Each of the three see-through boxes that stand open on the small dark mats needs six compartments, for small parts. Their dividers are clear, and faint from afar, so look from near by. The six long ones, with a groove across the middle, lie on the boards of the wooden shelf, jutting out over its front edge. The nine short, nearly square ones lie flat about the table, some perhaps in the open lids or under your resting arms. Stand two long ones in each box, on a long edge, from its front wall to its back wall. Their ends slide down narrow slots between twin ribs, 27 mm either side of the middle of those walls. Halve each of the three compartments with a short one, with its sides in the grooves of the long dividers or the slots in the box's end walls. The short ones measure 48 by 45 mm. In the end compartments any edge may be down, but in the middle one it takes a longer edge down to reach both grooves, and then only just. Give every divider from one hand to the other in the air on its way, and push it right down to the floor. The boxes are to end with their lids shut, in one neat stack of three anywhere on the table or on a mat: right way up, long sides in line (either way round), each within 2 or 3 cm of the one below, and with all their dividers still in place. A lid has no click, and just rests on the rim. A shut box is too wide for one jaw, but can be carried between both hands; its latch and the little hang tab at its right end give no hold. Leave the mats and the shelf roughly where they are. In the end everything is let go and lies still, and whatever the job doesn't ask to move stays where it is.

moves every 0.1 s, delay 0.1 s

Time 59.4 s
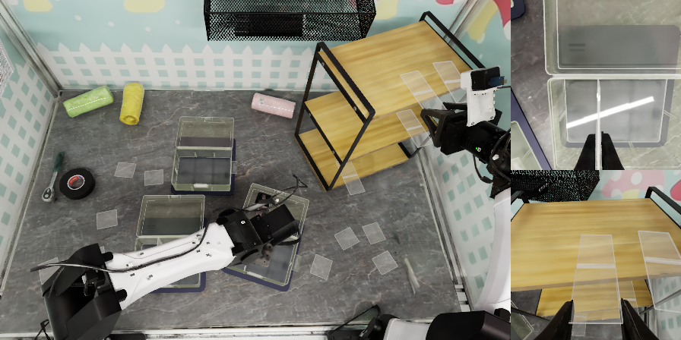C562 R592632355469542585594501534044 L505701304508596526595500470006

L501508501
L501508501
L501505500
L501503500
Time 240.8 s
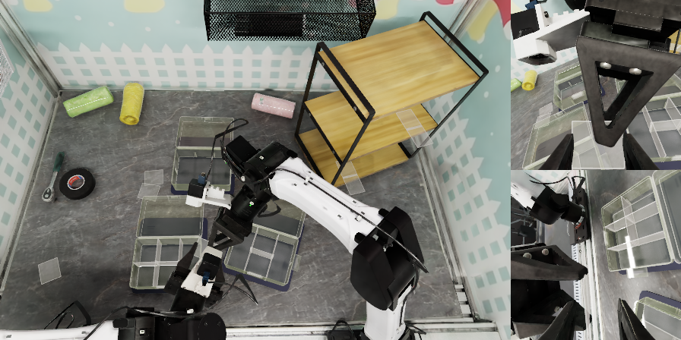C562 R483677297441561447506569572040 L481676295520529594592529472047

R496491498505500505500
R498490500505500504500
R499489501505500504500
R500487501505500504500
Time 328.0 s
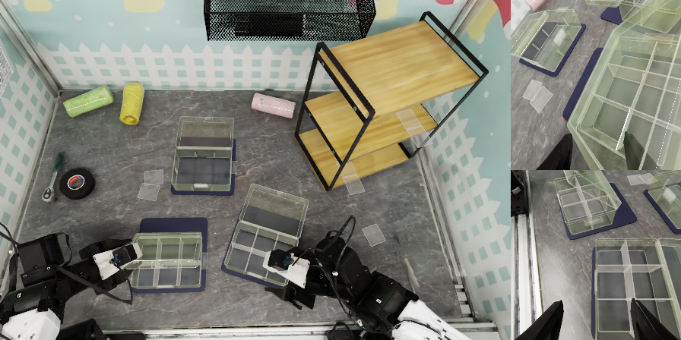C562 R516691286426564521528501596064 L437698298554563555545534417050

L482500507503496506500
L485497507504499506500
L485495507505500506500
L484494508505500506500
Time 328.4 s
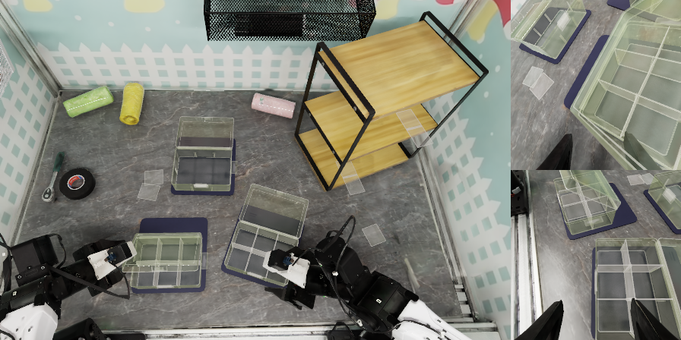C562 R516691286426564521528501596064 L433700298551566555548531418050

L484490509507500505500
L488489510507501505500
L491489509507501504500
L494489509507501504500
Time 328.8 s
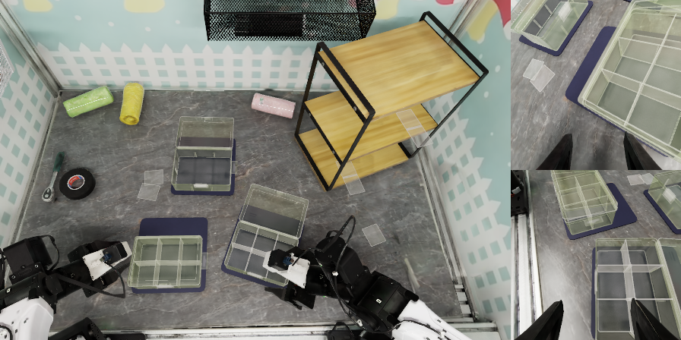C562 R516691286426564521528501596064 L431701298550567555548532418050

L494489509507501504500
L494489509507500504500
L494489509506500504500
L494490509505500503500
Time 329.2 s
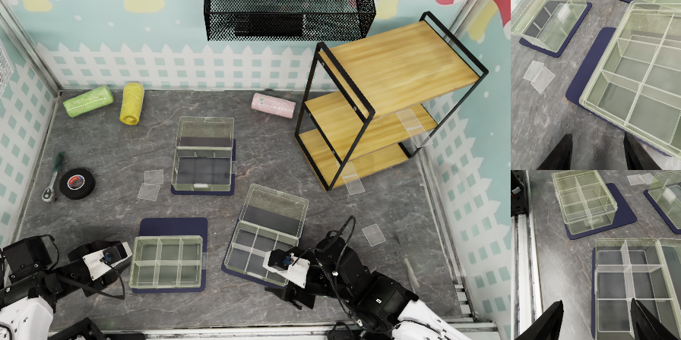C562 R516691286426564521528501596064 L431700298550566556547533418050

L495493507504500503500
L497497504503500502500
L499499502
hold
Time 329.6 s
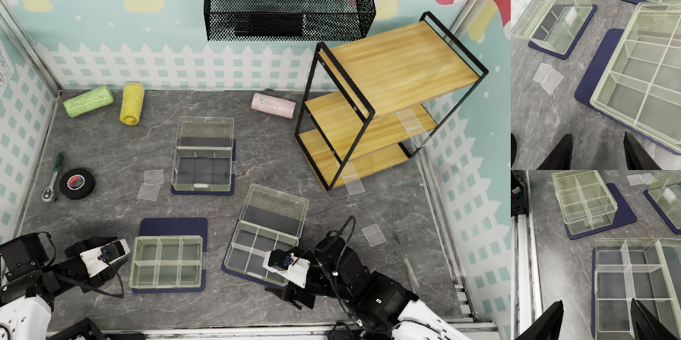C562 R516691286426564521528501596064 L429698300549565558546537419050

hold
hold
hold
hold
R500511500500500500464 L494497499496498496500
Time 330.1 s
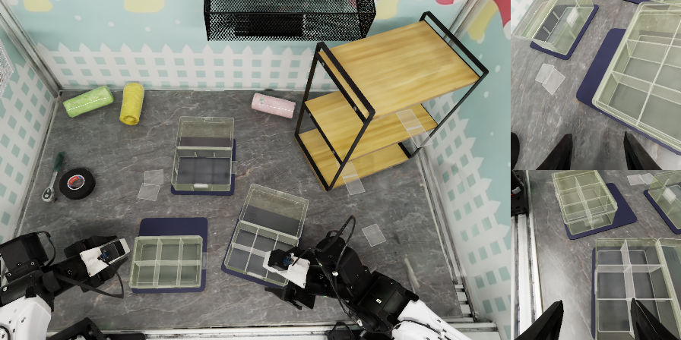C562 R516691286426564521528501596064 L429698300548565558546538420050

R500520500500500500464 L490493499493497493500
R500524500500500501480 L488489500492497492500
R498512502 L493491499489497488500
R496499504503500503500 L498495496486496485500
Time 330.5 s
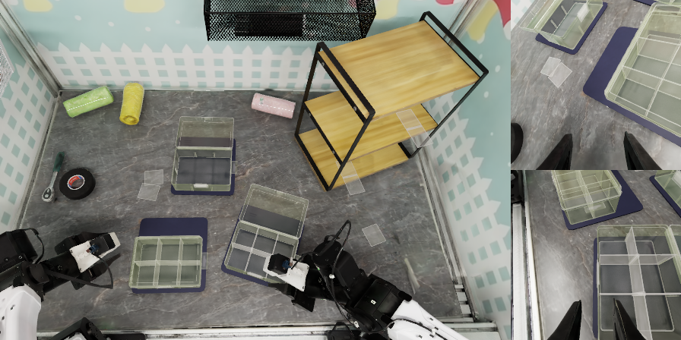C562 R517699285427566519528503596029 L425696301549566558552532420050

R494491505504500504500 L499496496483494482500
R495492503503500503500 L499496496482493480500
R497494503 L499496496481492479500
R498495502 L499495496481492478500
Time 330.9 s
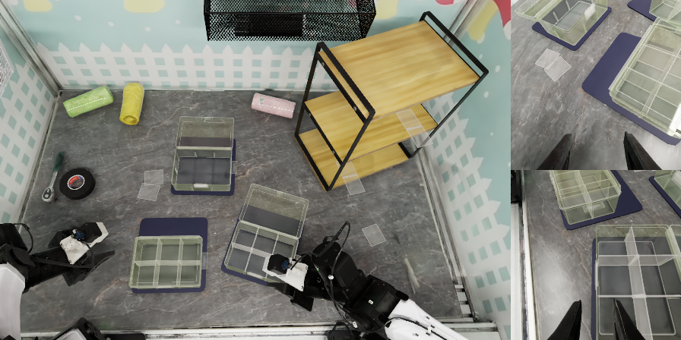C562 R516699285426565520528501596029 L422695302555566552559513421050

R498496502 L500495496480491477500
R499496501 L500494496480491477500
R499497501 L501494495479491477500
R499498500 L501493495479491477500
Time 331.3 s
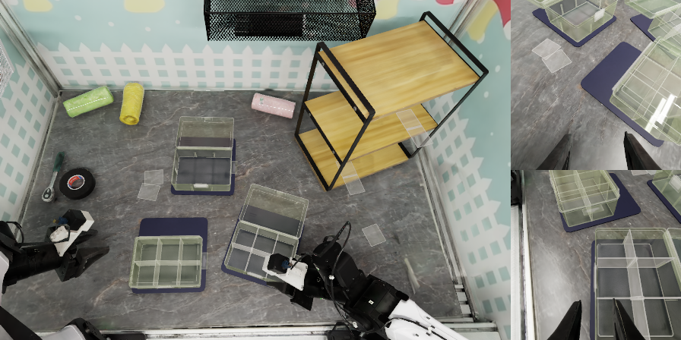C562 R516698286426564521528501596029 L419694303562563546566489426050

L503494495484493482500
L506495494488496487500
L508495493492498491500
L507496494494498493500
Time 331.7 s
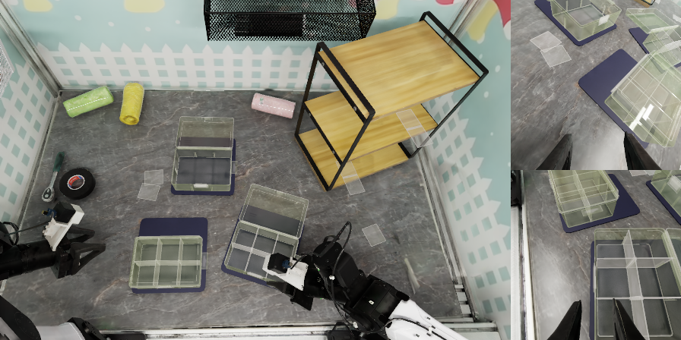C562 R516698286426563522528501596029 L418694303567560543568473431050

L506497495495499494500
L506497495495499494500
L505498496496499495500
L503499497497499497500
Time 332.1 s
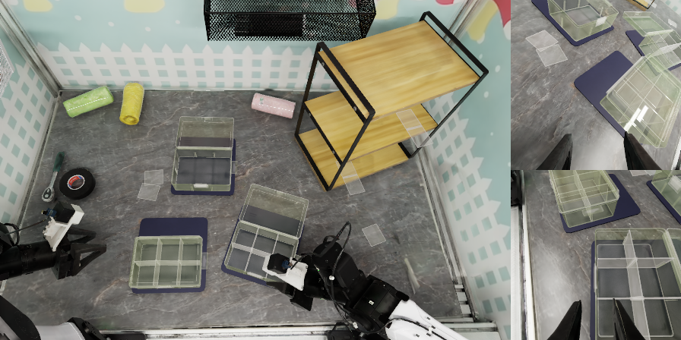C562 R516698286426563521528501596029 L419693302569559542567469433050

hold
hold
hold
hold
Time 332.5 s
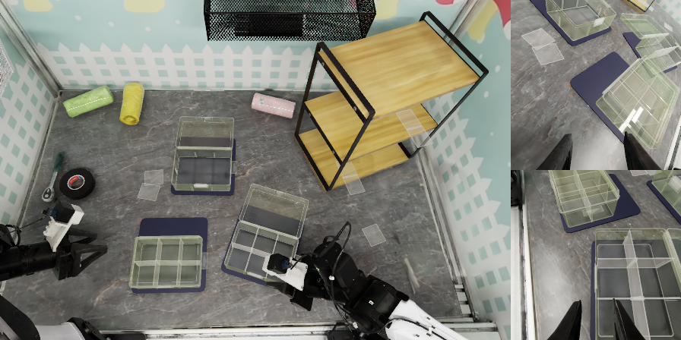C562 R516698286426563521528501596029 L419693302570558541567466434050

R500506501
R501512501501500501500
R501518500
R503522499500499500500
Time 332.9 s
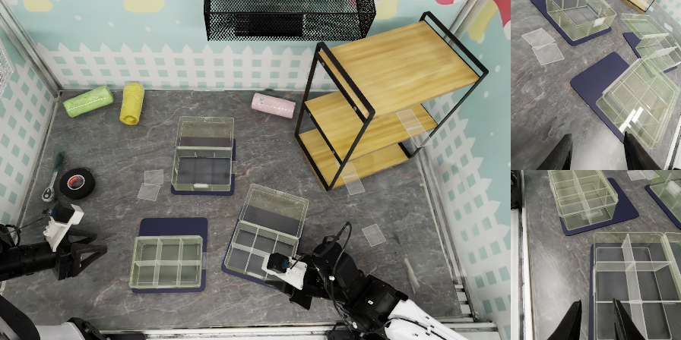C562 R515698286425562522528500596029 L419693302570558541567466434050

R503518499
R502514499
R501513498
R502515497
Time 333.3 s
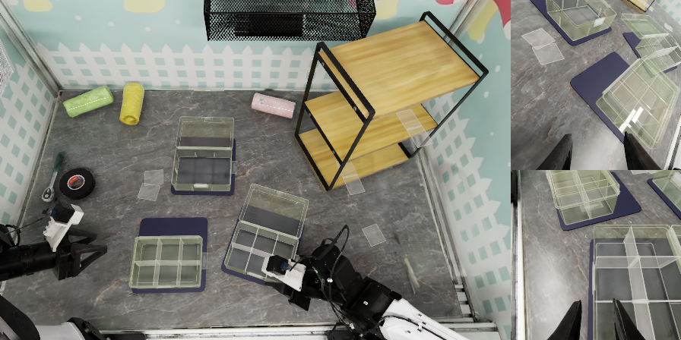C562 R515702286425562522528500596029 L419693302570558541567466434050

R503517497
R503514497
R503512497
R503509497
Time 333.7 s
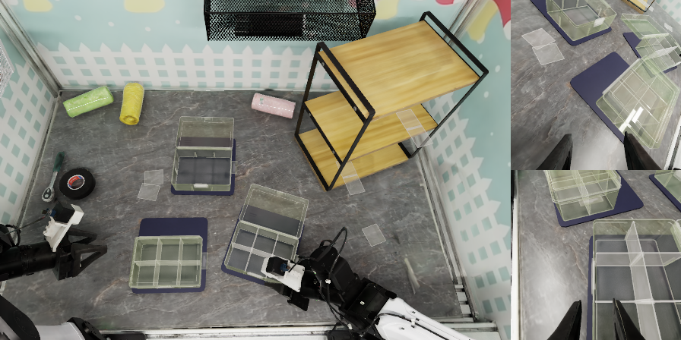C562 R515705287425562522528500596029 L419693302570558541567466434050

R503508496
R504509495
R505510495
R504509495
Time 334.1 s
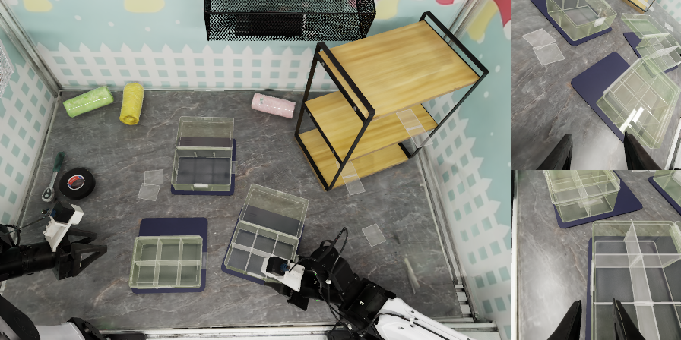C562 R515705287424561523528500596029 L419693302570558541567466434050

R502505497
R500501498
hold
hold
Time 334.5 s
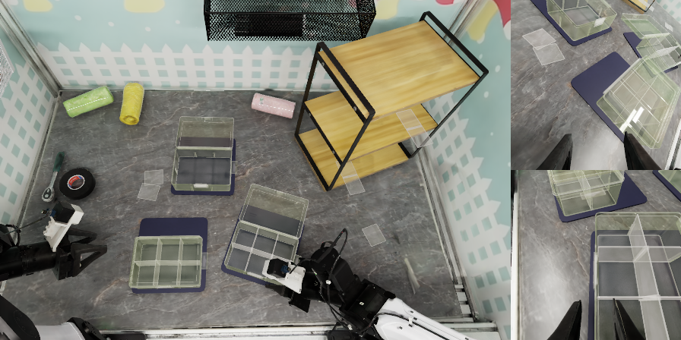C562 R516707286425562521527500596029 L419693302570558541567466434050

hold
R500500500500500500471
R500500500500500500471
R500500500500500500489
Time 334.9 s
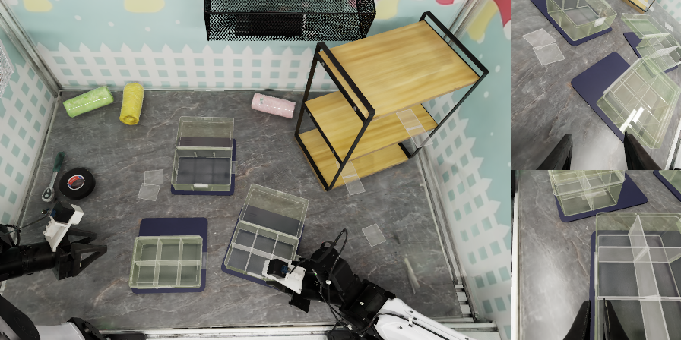C562 R516707286424562521527500596007 L419693302570558541567466434050

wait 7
R500495500
R500490500
R500480500
R499470501
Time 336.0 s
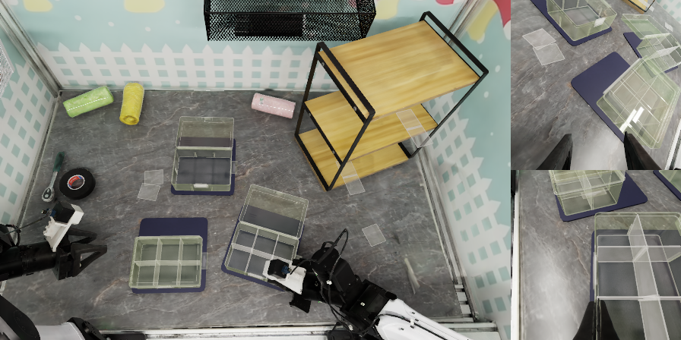C562 R516707285425563521527501596002 L419693302570558541567466434050

R497458503
R496450505
R496444505
R497442503
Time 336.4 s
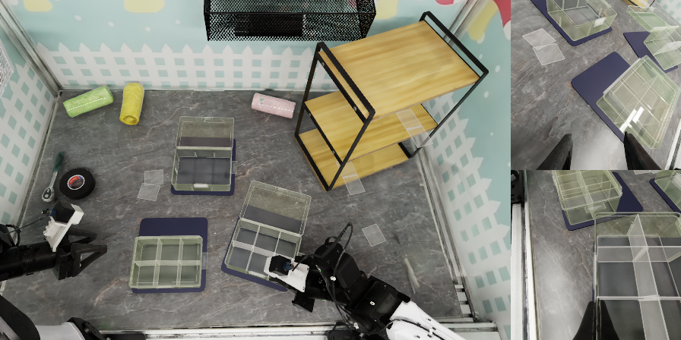C562 R516697285425563520527501596002 L419693302570558541567466434050

R486446502501498501500
R475450500501496501500
R463467499501494501500
R457479501502494502500
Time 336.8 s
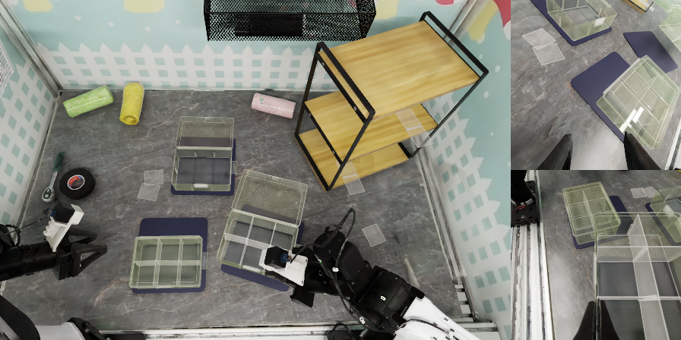C562 R510682284424564514520502598002 L419693302570558541567466434050

R462488505503497502499
R458483509505498505500
R451476512507498508500
R452472513508498510500
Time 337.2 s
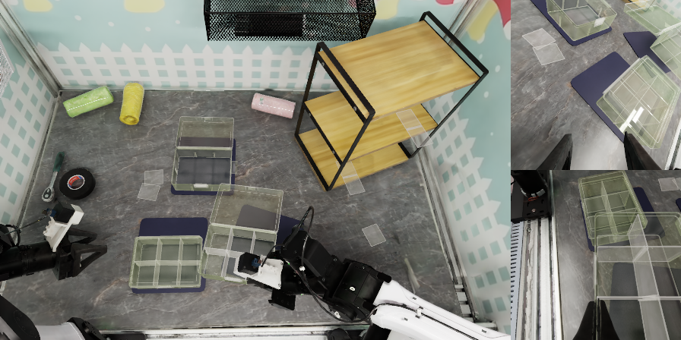C562 R502687281428570506514506599002 L419693302570558541567466434050

R449473513508497511500
R448475511506496510500
R453476510506497509500
R450475509506496510500
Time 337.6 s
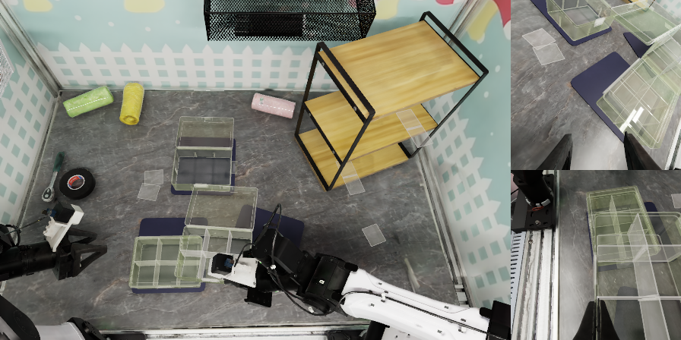C562 R490688281427569502507505600002 L419693302570558541567466434050

R449477507505496509499
R457477508505497509499
R457477507505497509500
R458479506505496509500
